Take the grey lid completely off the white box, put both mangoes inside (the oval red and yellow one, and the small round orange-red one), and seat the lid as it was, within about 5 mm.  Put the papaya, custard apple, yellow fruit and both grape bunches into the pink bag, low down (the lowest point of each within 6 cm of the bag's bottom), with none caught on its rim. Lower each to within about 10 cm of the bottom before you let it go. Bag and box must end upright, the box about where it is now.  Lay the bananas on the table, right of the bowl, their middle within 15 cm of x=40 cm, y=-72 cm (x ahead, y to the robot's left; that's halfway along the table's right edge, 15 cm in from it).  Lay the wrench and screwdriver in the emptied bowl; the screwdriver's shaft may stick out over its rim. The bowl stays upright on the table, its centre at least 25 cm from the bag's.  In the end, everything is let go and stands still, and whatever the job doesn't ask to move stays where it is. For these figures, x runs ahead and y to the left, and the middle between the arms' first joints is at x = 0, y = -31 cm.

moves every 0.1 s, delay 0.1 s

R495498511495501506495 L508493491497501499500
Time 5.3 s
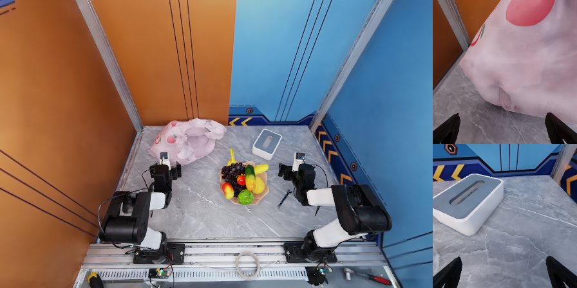C549 R596697385508542590599502490096 L437691384483535592598511515096

R491497521490501512495 L517486482495501498500
R487493532487502517490 L524480476493501497500
R485494534485502520490 L526481474490500497500
R483503529481502522490 L524491474486499497500
R482509524479502523490 L524494475484498498500
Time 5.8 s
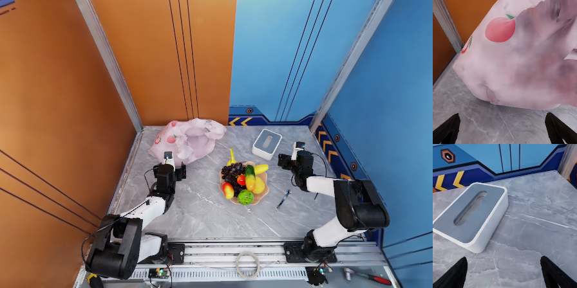C549 R594692396504550586598515486082 L447683378489538592599508508096

R481509523478502523490 L524496475484497498495
R480507523479502523490 L525495475484496498495
R480505524479502523490 L525494477485496498494
R480504523479502524490 L525493478486496499500
R481503523479502524490 L524492479487495499500
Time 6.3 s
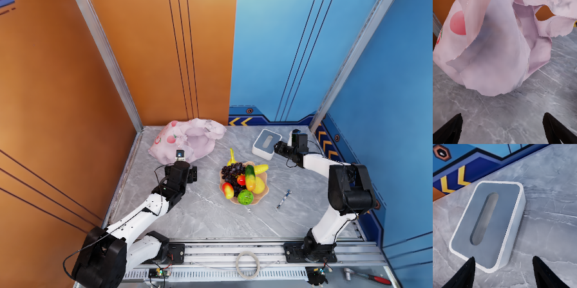C549 R587692410491566574591536479063 L462678370495552585600506502090

R483503522479502524491 L525493481487495499500
R484502522478502523490 L526496483487495499500
R484502521478502523490 L526496484488495500500
R483501520478502523490 L527496485488495500495
R482502518478502524491 L527495486489495500495
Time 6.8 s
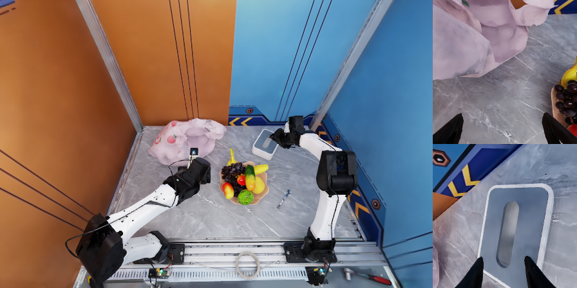C549 R582690423475575562579552469047 L476675365499563578600503499089

R487504507482502518494 L527494488489495500495
R492506496487501512500 L528495488489496500500
R496507488490500506500 L528495489490496500500
R498503493494500504500 L529496489489497500500
R500501497497500503500 L531497489489498500500
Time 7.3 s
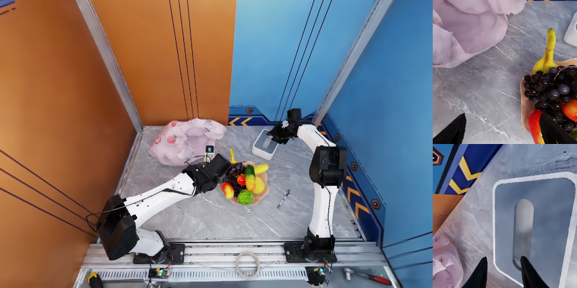C549 R577691428462578550568560458038 L494672361501573568600500498082

L532498490489498499500
L533499490488498499495
L533500490488499500495
L533500490488499500495
L533501490488500501500
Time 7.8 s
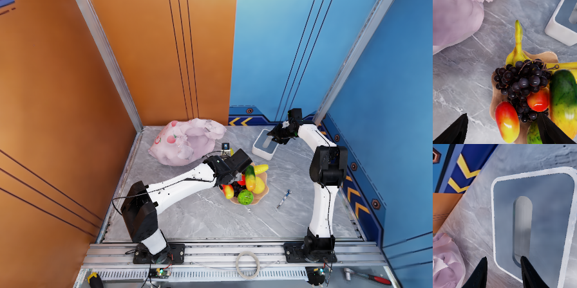C549 R577691427460578548567561457038 L510670359505579561600496497078

L532501490488499501500
L533502491488499501500
L529503491488500501500
L524504491489500502500
L517504491490500503500
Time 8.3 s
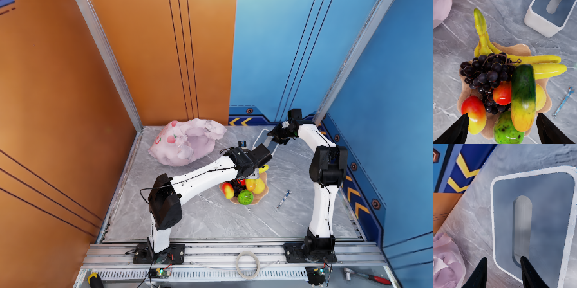C549 R577691427460578548567561457038 L527669358510585551600491496076

L507504492493499504500
L504505492494499504495
L503505493494499504495
L506504495495499503500
L506505495495499503500
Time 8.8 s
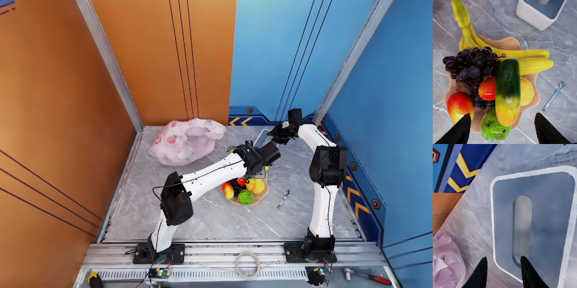C549 R577691427460578548567561457038 L535669357511589545599489496072

L503505495495499504500
L503504495495499504500
L503504496496499504500
L501505495496499504500
L498506495496499504500
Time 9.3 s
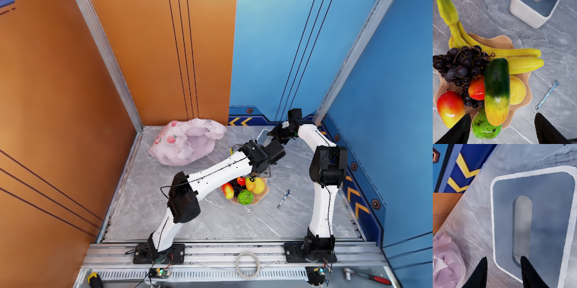C549 R577691427460578548567561457038 L539669357512590543599488496072

L496506495497499504500
L495505496497499504500
L495504497498499504500
L495504497498499504500
L495505497498499504500
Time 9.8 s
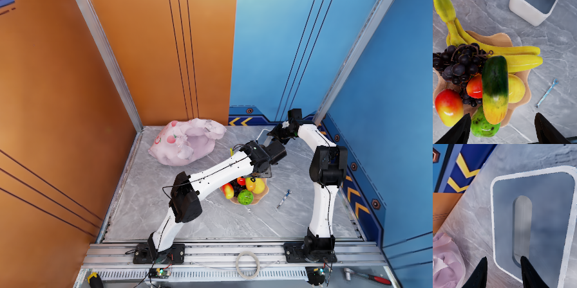C549 R577691427460578548567561457038 L540669356512590541599489496072

L495505498498499503500
L496503499
L498501500
hold
hold
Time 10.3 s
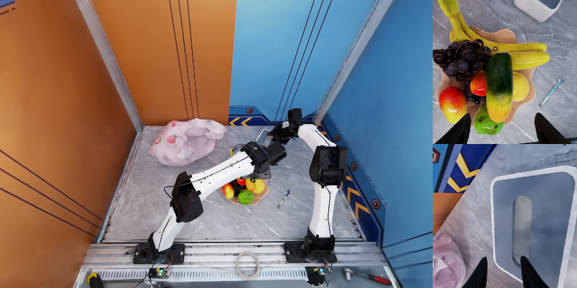C549 R577691427460578548567561457038 L539670355509591539600492497072

hold
R496507504
R491515507
R489520510
R489521510
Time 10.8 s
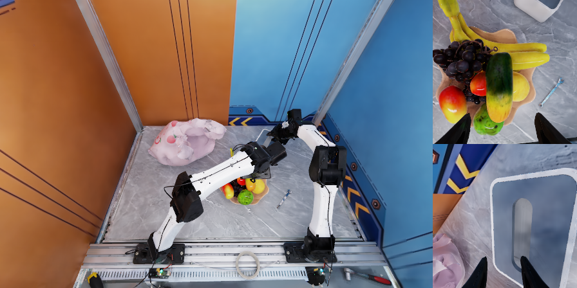C549 R577692428460578548567561457038 L539670355509591539600492497072

R488517510
R489511510
R490508510 L500511505499501502500
R492508510 L500523511497501505500
R492510509 L501533513496501506500
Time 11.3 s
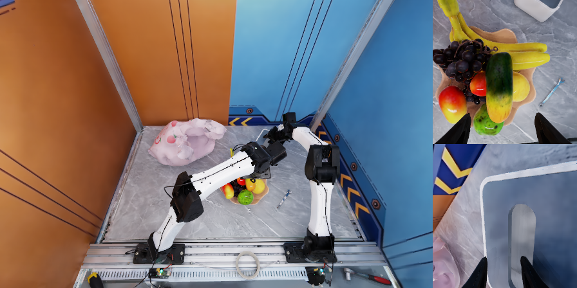C549 R574700431460578547567560456038 L539670355509592539600492497072

R491510508 L500537515496501507500
R491510507 L498533512497501505500
R490509507 L498528508498501503500
R492506505 L498528505498501502500
R494505503 L498531503498501503500
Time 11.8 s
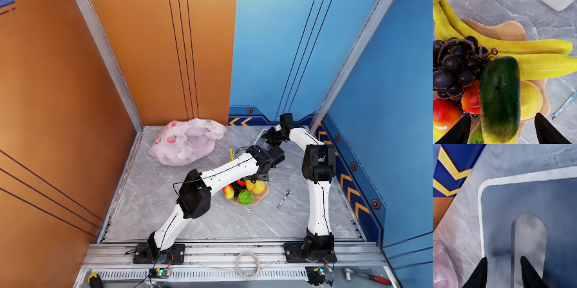C549 R573704434460578548567561457038 L539683359502594535600499497072

R496503501 L498524503
R497502500 L498516503
R497502500499501499495 L497509503499501501495
R497502500499501499495 L496506502499501501495
R497502500499501499491 L496507502499501501491
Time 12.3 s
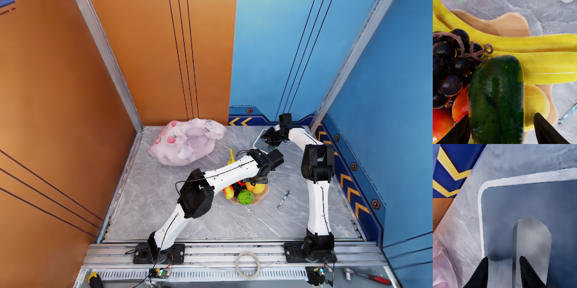C549 R572704435461578549567561457035 L540689359501594534600500497069

R497502499499500500491 L495507501499500502491
R499501498499500500491 L495505501499500502491
R500501499499500500491 L496503500499500501491
R500500499499500500491 L497503500499500501491
R500502498499500500491 L497502499499500501491
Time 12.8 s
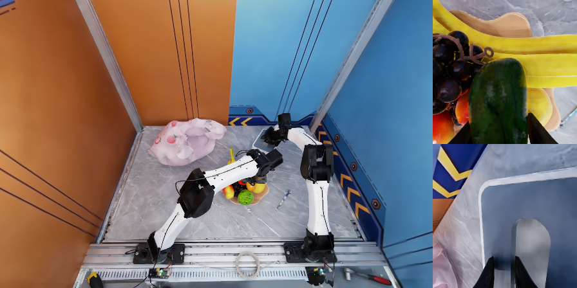C549 R571704436461578549567561457021 L540690360501594534600500497053

R500505496498500500491 L498501499499500501491
R500505496498500500491 L498501499500500501491
R500505496498500500495 L498501499500500501491
R500505496498500500495 L498501499500500501495
R501505496498500500495 L498501499500500501495
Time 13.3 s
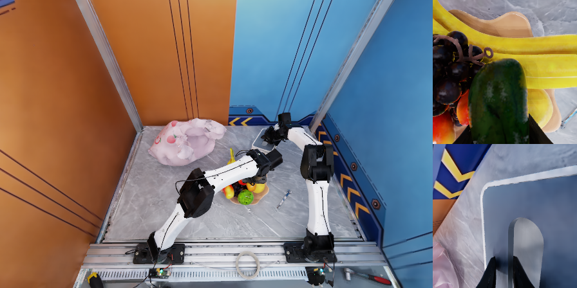C549 R571703436461578550567561457018 L540690360501594534600500496048

R500500498498500500505 L498490499500500500495
R500494500 L498479499501500499505
R500487500 L498469499
R500480500 L497460498502500497500
R501470499503500504500 L498454499504500494500
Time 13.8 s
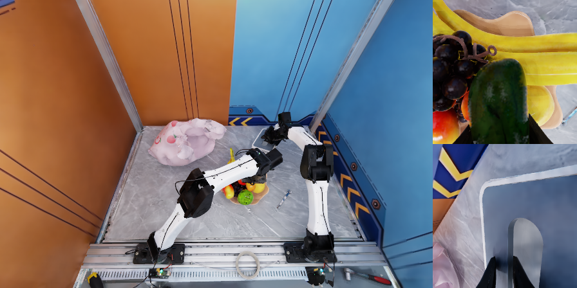C549 R571703435461579548567560455018 L539688360500594533600501496048

R502461498507500509500 L496454496505500493500
R501461500509500509500 L498457497505500493500
R499460502509499507500 L501459498506500492500
R500461507509499505500 L502466500505500493500
R500461509510499504500 L504472501505500494500
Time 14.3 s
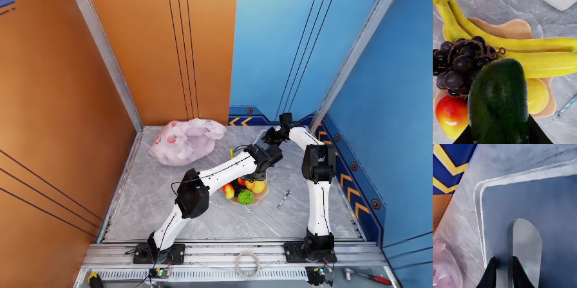C549 R571703432459579545564561453018 L537682359500594533600501496048

R500461509510499504500 L504473501505500494500
R500462509510500504500 L504473501505500494500
R501464509509500503500 L505474501505500494500
R502472508508500502500 L504478501504500495500
R502485506505500501500 L503488500503500497500
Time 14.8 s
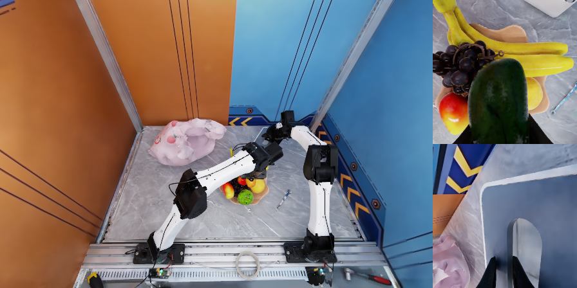C549 R570697433456576548563564456018 L537678359503594535600498496048

R501496504
R500503502 L500505500
R500503501 L500507500
R500503501 L499507500
R500503501 L499507500
R500503501 L499507499
R500503501 L500506499
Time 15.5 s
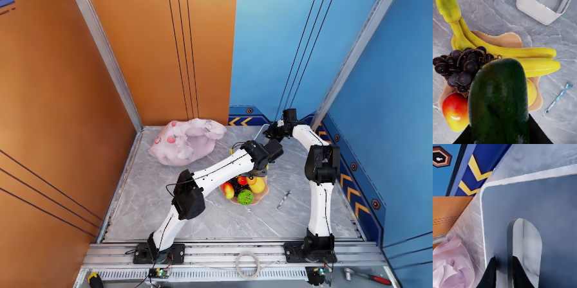C549 R571692434455573552562567459018 L537674359506592538600495496048

R500503501 L500505500
R500503501 L500504500
R500504500 L500504500
R500505500 L501503501
R500506499 L501501501
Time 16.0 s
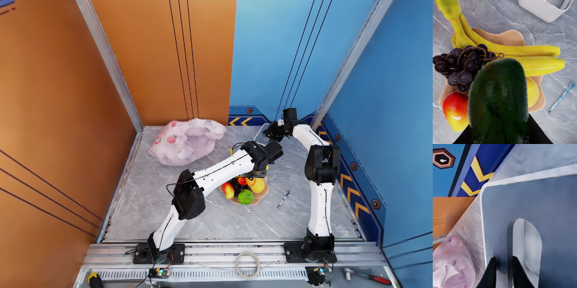C549 R571692435455572552562568460018 L537675359505593537600496496048

R500506499 L501501501
R500506499 L502501501
R500506499 L502501501
R500506499
R500505499
R500504499
R500502499
hold
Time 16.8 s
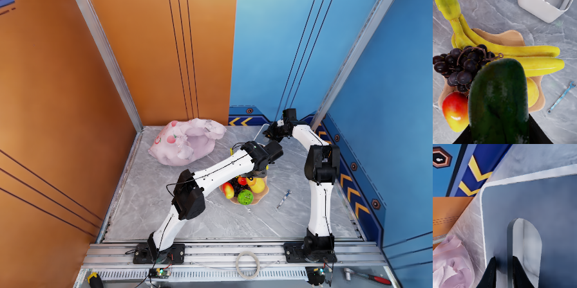C549 R571693435455573552562567459018 L537675359505593537600496496048

hold
hold
hold
L501498500
L501497500
L500498500
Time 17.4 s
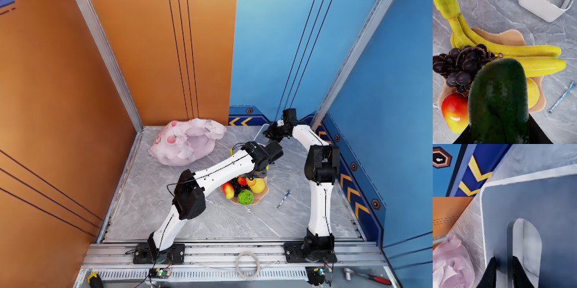C549 R571693435455573552562567459018 L537675359505593537600496496048

hold
hold
hold
R492493491500498500500 L491498511500502501500
R484484482500496500500 L482496522501504501500
R478473475500495500500 L476494531502505501500
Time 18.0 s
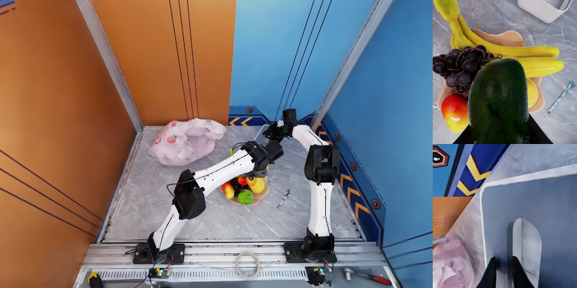C549 R571693434455573551562567459018 L537675359505593538600496496048

R473455473503494500500 L470492537503506501500
R470442474506493500500 L470489535503508501500
R472441473506493500500 L473485531503510500500
R475449471504494500500 L475481530504511498500
R476459468502494500500 L475481530504512498500
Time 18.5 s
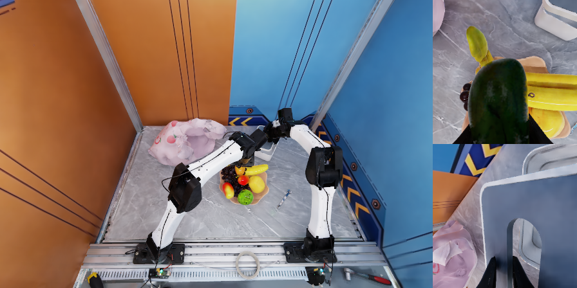C549 R561685425452574547565566463018 L526677375502592539600501493048

R475464466501494500500 L475482530504512498500
R475464465501494500500 L475484531504511498500
R474462466502494500500 L476487531504511499500
R474460466502494501500 L476489531505512499500
R475461465502494501500 L477492531505512499500
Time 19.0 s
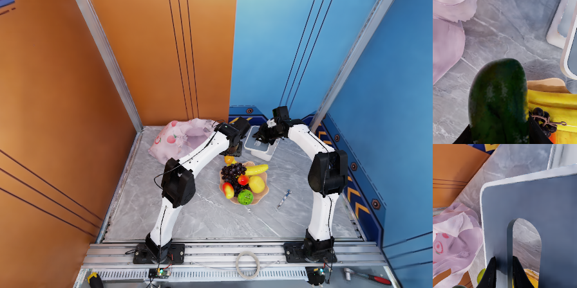C549 R550676414448574542569566469018 L515675389504591542599502485048

R475464464501494501500 L478495532504512499500
R475467463501495501500 L478498532504512499500
R474469463500495501500 L479502533504511499500
R474470462500495501500 L481509534504511500500
R474471463501495501500 L482515535503511500500
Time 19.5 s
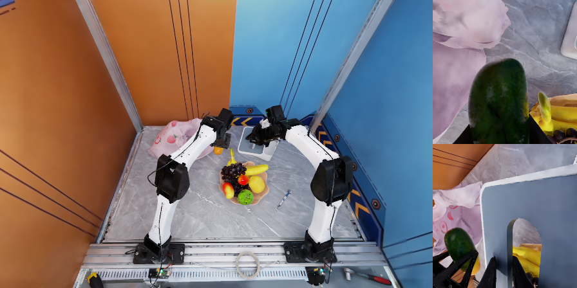C549 R538668402444574538571566476018 L503674402507589545597504477048

R475473462501495501500 L483521534502512501500
R475475461501495501500 L483522534502512501500
R475477462501495501500 L484520534503511500500
R475479462500495501500 L485517535504511499500
R475483462500495501500 L486516535505511499500
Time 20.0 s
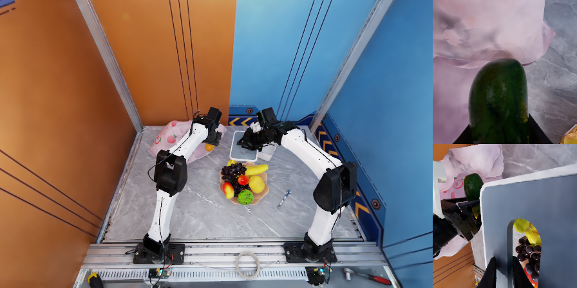C549 R526663389441574532573566483018 L493684414507589544595508469048

R475485462501495501500 L486516536505511498500
R476489462501495501500 L488519532504510498500
R475490464502495502500 L490522529504509498500
R475492467503495503500 L494523524503507498500
R475494469503496503500 L496524521502507498500
